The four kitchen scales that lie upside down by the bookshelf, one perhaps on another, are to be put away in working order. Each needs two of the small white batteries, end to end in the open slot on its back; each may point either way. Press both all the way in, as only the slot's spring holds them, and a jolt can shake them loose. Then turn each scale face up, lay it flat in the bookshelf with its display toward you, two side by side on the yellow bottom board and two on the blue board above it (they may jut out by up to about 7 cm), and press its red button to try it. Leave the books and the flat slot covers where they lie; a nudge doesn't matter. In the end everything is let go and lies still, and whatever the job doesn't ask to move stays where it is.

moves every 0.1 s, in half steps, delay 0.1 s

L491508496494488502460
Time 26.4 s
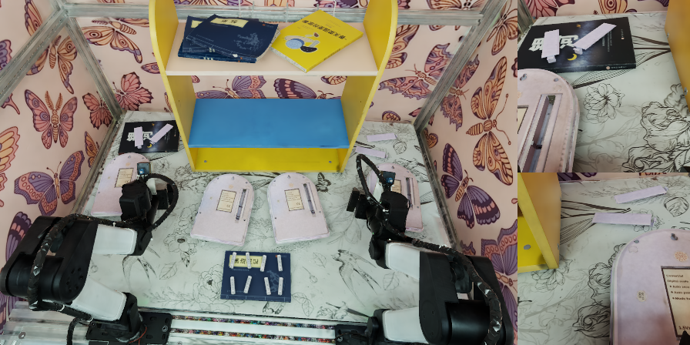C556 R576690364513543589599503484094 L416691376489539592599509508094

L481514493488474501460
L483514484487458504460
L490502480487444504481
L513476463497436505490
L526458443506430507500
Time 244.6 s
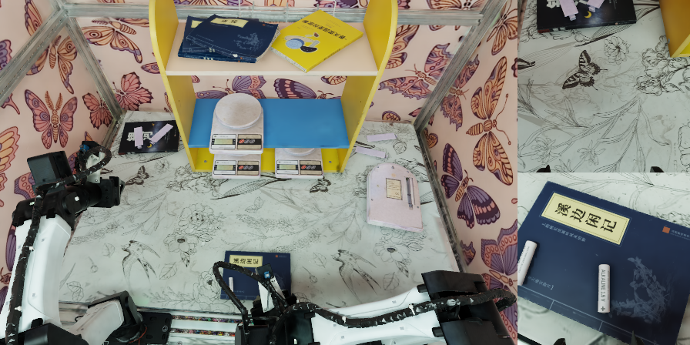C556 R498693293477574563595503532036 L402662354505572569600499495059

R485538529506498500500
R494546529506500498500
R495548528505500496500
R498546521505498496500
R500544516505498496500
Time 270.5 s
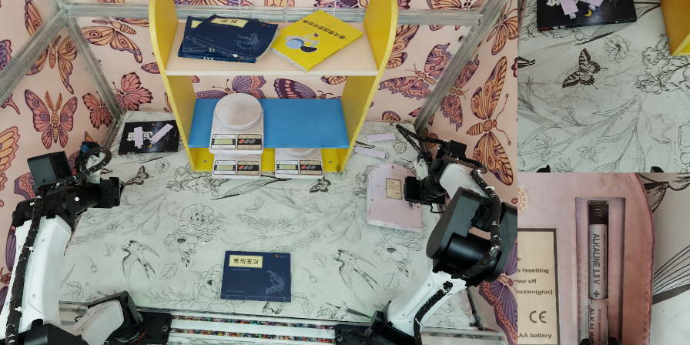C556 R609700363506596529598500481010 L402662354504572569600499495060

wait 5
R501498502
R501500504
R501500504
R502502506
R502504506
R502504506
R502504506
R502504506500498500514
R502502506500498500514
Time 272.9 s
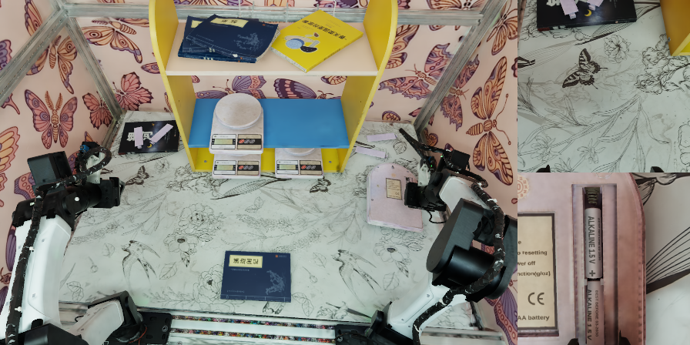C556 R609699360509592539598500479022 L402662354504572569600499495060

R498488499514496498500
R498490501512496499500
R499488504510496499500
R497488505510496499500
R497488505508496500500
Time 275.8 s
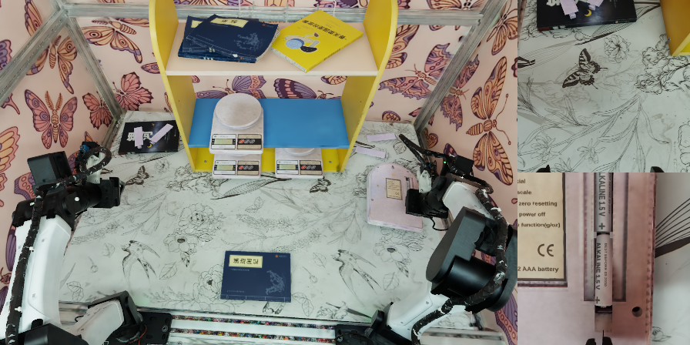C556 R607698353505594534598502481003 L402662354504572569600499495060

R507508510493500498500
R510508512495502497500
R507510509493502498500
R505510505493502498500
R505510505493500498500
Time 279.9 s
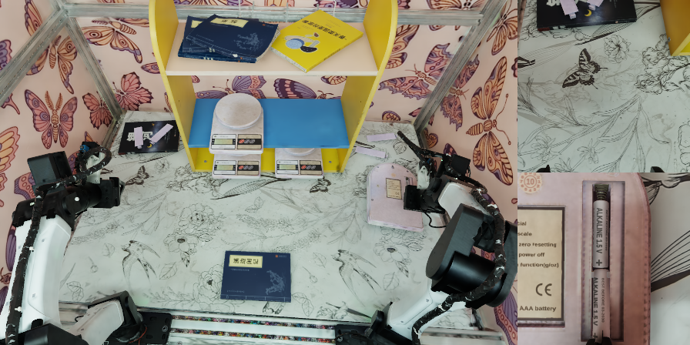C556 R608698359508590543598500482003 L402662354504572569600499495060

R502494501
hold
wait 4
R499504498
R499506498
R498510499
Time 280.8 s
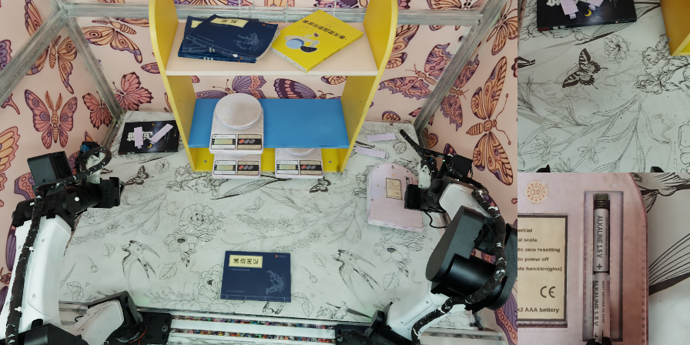C556 R608698360508589545598500481003 L402662354504572569600499495060

R498512501498500501500
R496514501
R497516503496498501500
R494522502
R494524502
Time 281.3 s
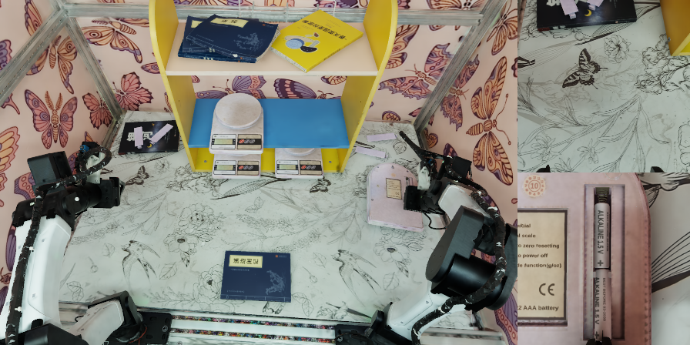C556 R608698359508589545598501481003 L402662354504572569600499495060

R494528502494498502500
R494532500494498502500
R494532500493498504500
R494530500493498504500
R492532500493498504500
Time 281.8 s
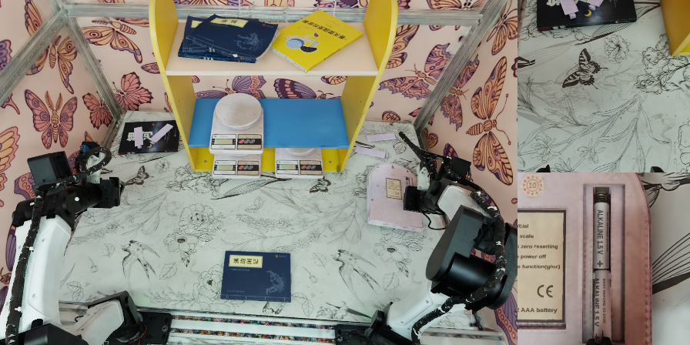C556 R608699360508589545598501481003 L402662354504572569600499495060

R496530499493498504500
R502530499492500502500
R503528503494500502496
R503528510
R501526512
R502520516
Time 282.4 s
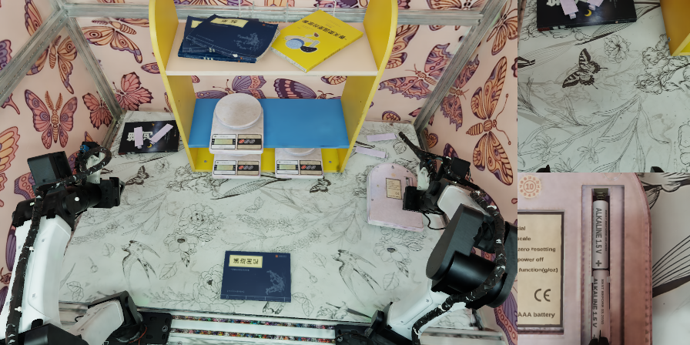C556 R608700360508589545598501481000 L402662354504572569600499495060

R502514516498500501500
R503512518
R504512515
R504510515
R504510515
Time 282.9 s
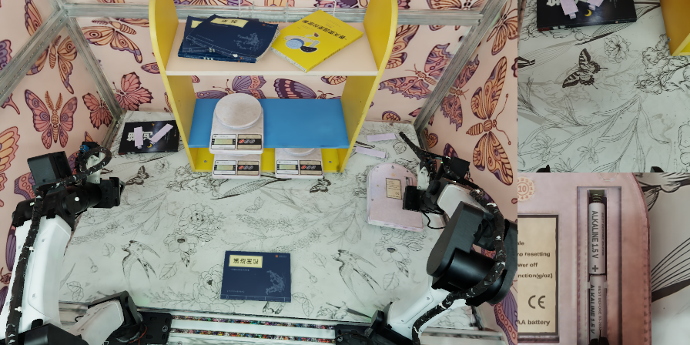C556 R609701361508589545598501480000 L402662354504572569600499495060

R504510513
R504510513
R504510513
R503510510
R499510502
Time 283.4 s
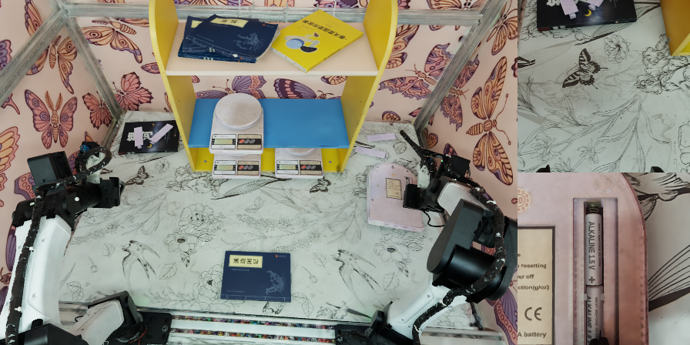C556 R610701363508589546598501480000 L402662354504572569600499495060

R498510499
R497510497
R496508495
R498508494
R498508494
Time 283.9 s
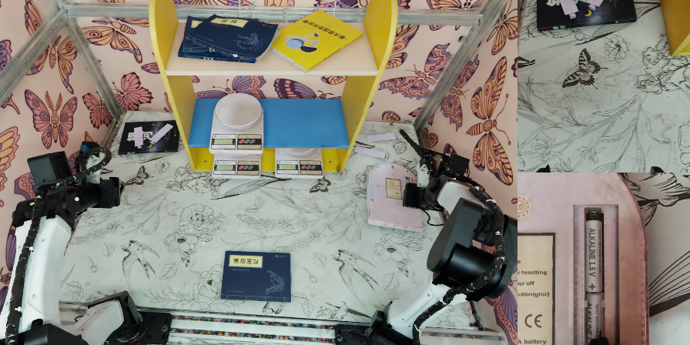C556 R610701363509589546598501481000 L402662354504572569600499495060

R496508495
R496508495
R496508495
R496508495
R496508495
R496506495
R496504495
R496494493495500504500
R498486492495500504500
R498470494
R498452494498498501500
R496434493502486493500
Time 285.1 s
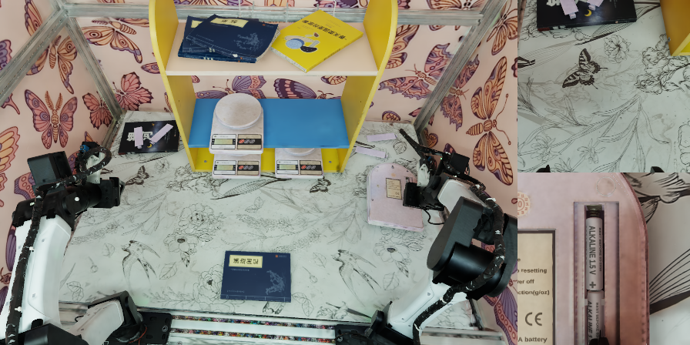C556 R609701362507591542598501480000 L402662354504572569600499495060

R498414499510474485500
R491402490520450467500
R485390483529428455500
R472398458532406437540
R462418440531390425540
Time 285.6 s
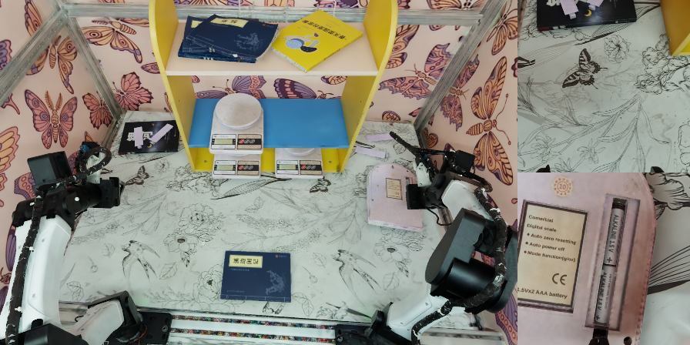C556 R606692357508588547599486508013 L402662354504572569600499495060

R455436429530384413535
R460440430532384406510
R466452445533390402505
R472462458534396397500
R478478479530412408500
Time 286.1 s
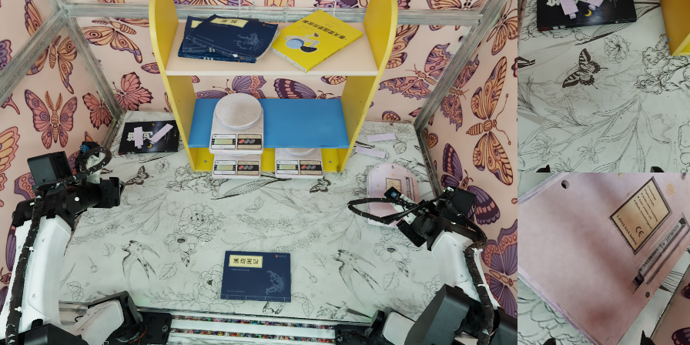C556 R597689339512577562557443559047 L402662354504572569600499495060

R483486490529428419500
R489486505526450443500
R492488508520466461500
R500474515520480476500
R502468516518486484500
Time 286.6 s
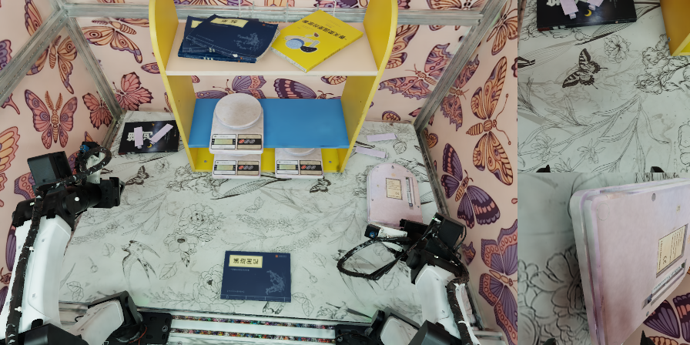C556 R594695335514571569518429568047 L402662354504572569600499495060

R504464515520492488500
R502466514518492491500
R501468512516494491500
R501468512515494494500
R501472510513496494500
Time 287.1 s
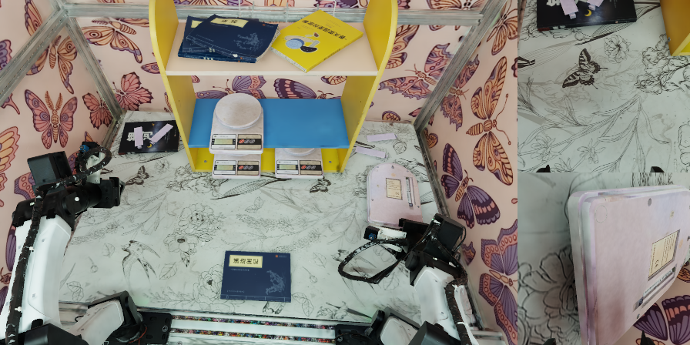C556 R594693336514568572514427567047 L402662354504572569600499495060

R502484506510498497500
R501492504
hold
hold
hold
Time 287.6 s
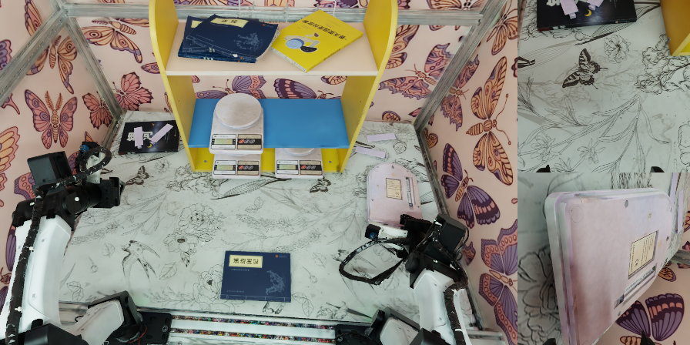C556 R594690337514564576511423563047 L402662354504572569600499495060

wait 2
R504500505504500499500
R507498510509500495500
R511506516517502493500
R513516517521502492500
R513526515521502492500
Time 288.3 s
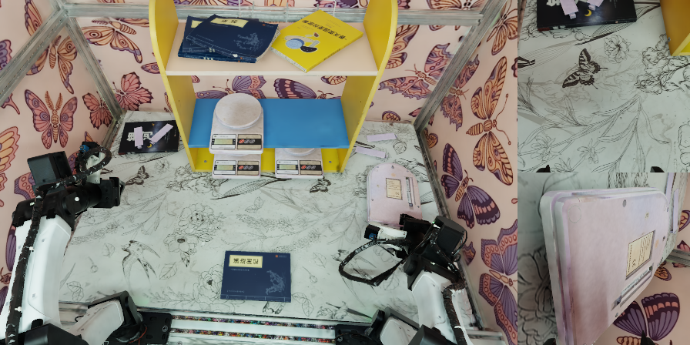C556 R594693338515560578510420560047 L402662354504572569600499495060

R513528515523502494500
R511524516521502494500
R509520516517504495500
R508508521513504496500
R508502521510504497500
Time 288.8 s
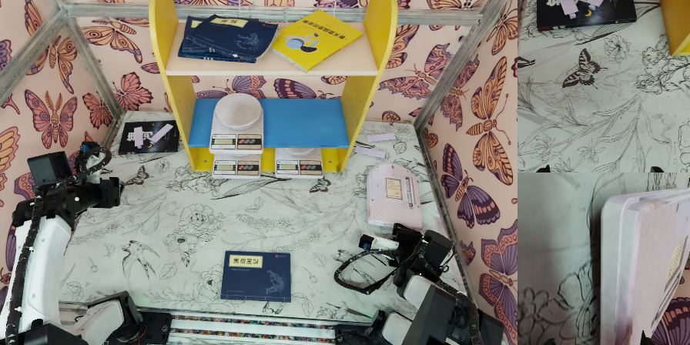C556 R594704337515558580510418557047 L402662354504572569600499495060

R509498518506504498500
R504502513502502501500
R503500510
R502500508
R502500506
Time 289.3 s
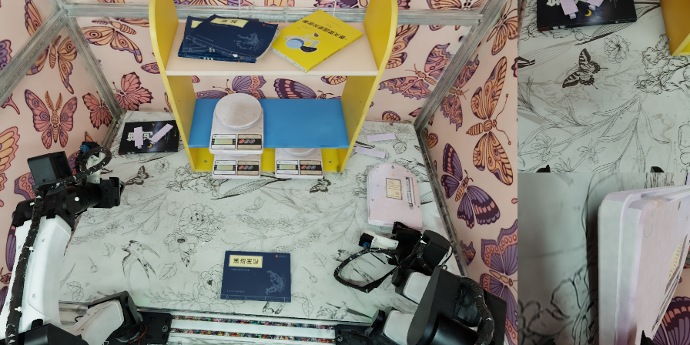C556 R595705339516556582510417555047 L402662354504572569600499495060

R501500504
R501500504
R501500504
R501500504
R501500504
hold
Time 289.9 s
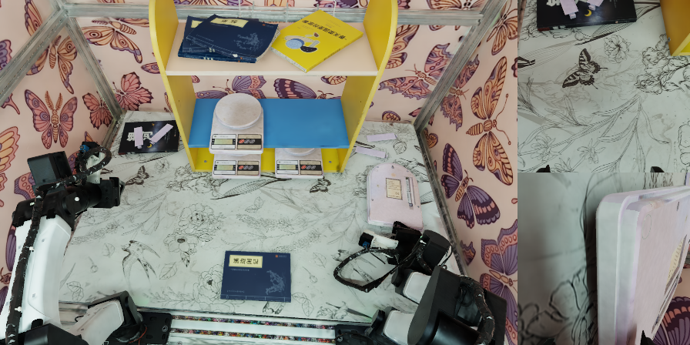C556 R594705339515556582511417554047 L402662354504572569600499495060

R502500501
R504500501
hold
hold
hold
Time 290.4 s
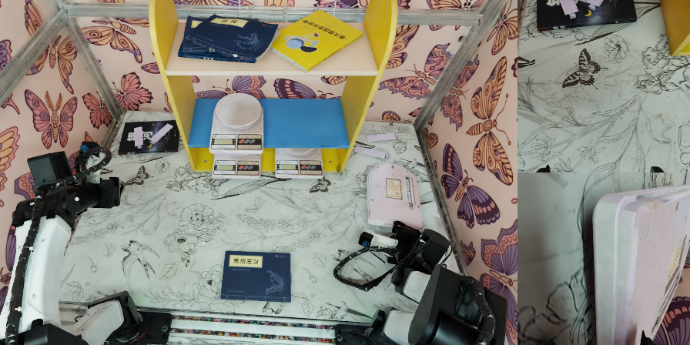C556 R595705339516556581511417555047 L402662354504572569600499495060

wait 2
R504496505501500498500
R505494511503502497500
R508486523509502495500
R512480534515502494500
R514476544523500492500
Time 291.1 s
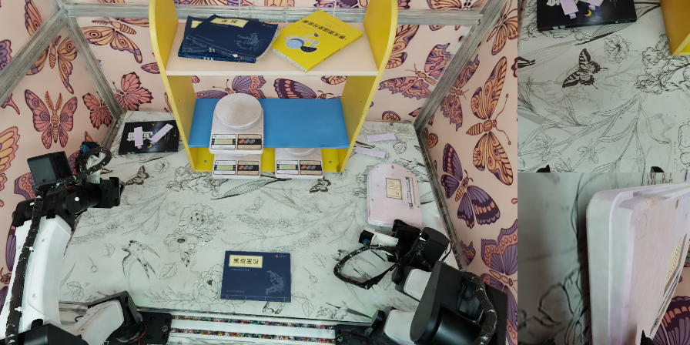C556 R596705341517555582511416554047 L402662354504572569600499495060

R515470552530500489500
R510474545531500491500
R506480536529500492500
R502484520524500495500
R496486509516500498500
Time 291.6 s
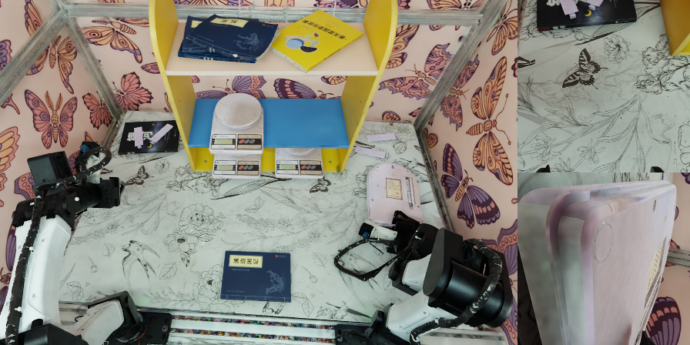C556 R598704349518544588508410543047 L402662354504572569600499495060

R494480500513498501500
R491472496511498501500
R491458496515498500490
R491446498516498498490
R494438500520498497487
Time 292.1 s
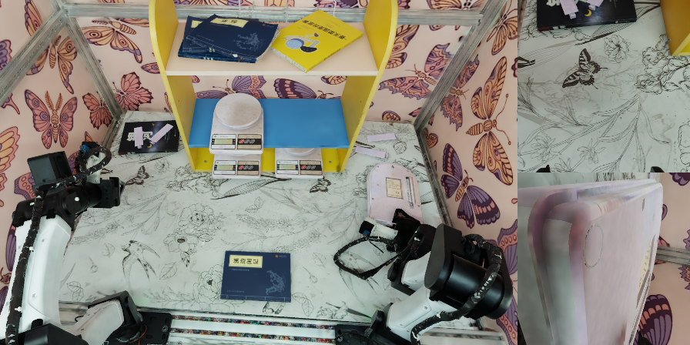C556 R598701349519540590509408539039 L402662354504572569600499495060

R494438502520498497492
R494450500516496498487
R491460498514496498491
R491472496508496500472
R491480496505496503476
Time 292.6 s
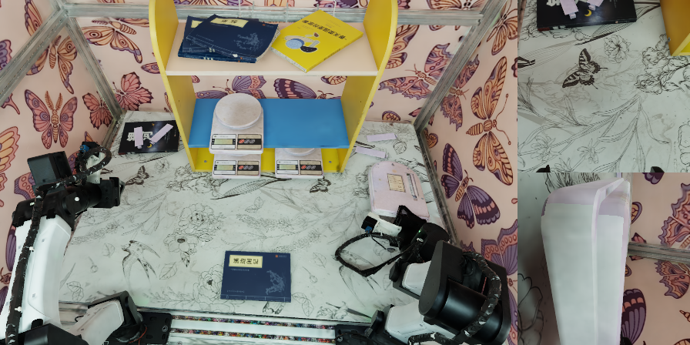C556 R598694350520533592507406533023 L402662354504572569600499495060

R490482494499496504479
R490486493493496506480
R490470494495496505480
R493458496499496502480
R496448501506498500490
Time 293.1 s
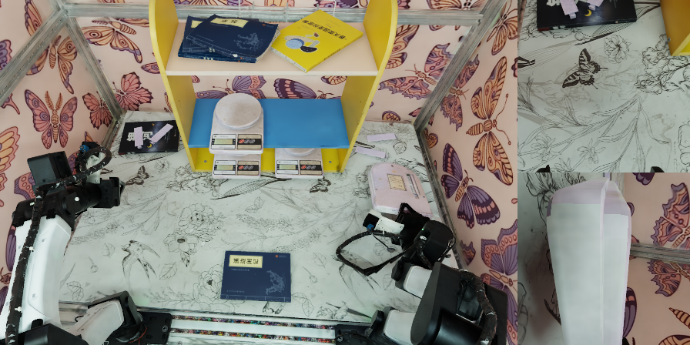C556 R597688349519535592508406534020 L402662354504572569600499495060

R500442506512498497490
R501448510513498496490
R503454512515498494490
R503456512515498494490
R503456512515498494490
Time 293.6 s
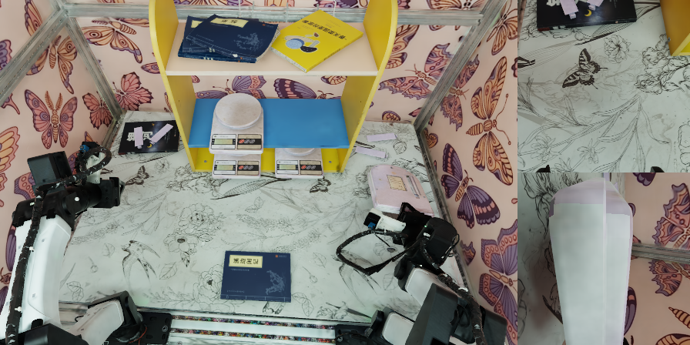C556 R597687348519536591509407535020 L402662354504572569600499495060

R504456513517496493490
R503456512517498493490
R503456512517496493490
R499458513515496494490
R501460512515496494490
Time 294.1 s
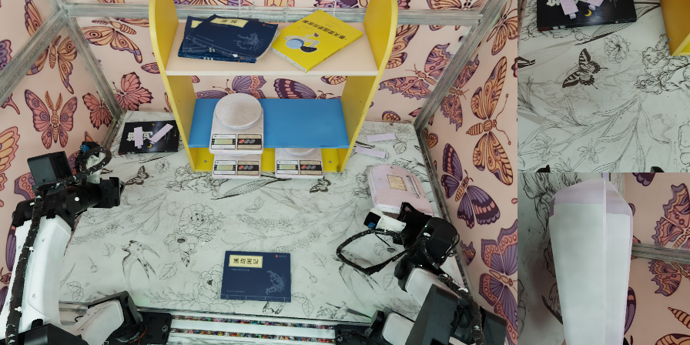C556 R596686348518536592509407535020 L402662354504572569600499495060

R501464512513498494490
R503472510511498495490
R502480508509500495490
R503486503505500496490
R502492501
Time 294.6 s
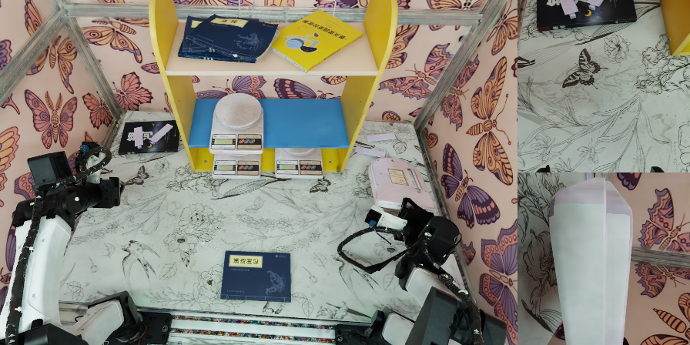C556 R596682350518530594506405530020 L402662354504572569600499495060

hold
hold
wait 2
R488500493503496518490
R475498486506490536490
R459488466511486568490
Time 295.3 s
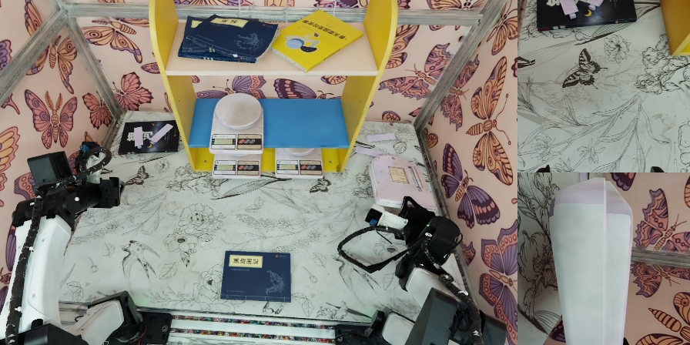C556 R596679350516527595510404526020 L402662354504572569600499495060

R448486446511480592490
R431484424509476620490
R415490410506468640490
R403506415498466648490
R400514426491464652490
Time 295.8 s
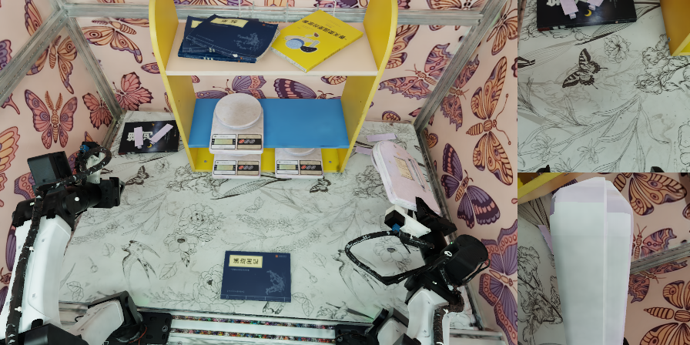C556 R590663338497508600555417509020 L402662354504572569600499495060

R404524452481468649490
R413530472474474644490
R427532498469484635490
R436536518464490631490
R445536532464498624490
